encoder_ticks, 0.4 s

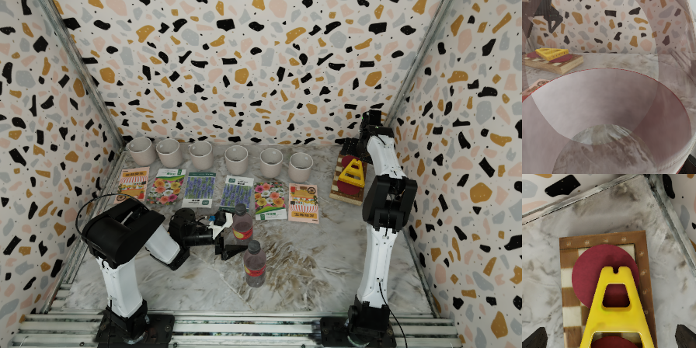R joints -8 140 133 -53 6 13, 582 -408 121, 47 -17 -87, -38 -92 -3, 95. L joints -28 109 23 75 52 9, 252 22 108, 16 -98 -12, -99 -16 0, 95. Camera -138 -24 875, 63 -1 -77, 1 -100 2
1952,3638,3557,1441,2113,2196,95,1732,3289,2306,2897,2644,2154,95

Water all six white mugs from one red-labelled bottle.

1952,3638,3557,1441,2113,2196,95,1733,3292,2306,2901,2638,2149,95
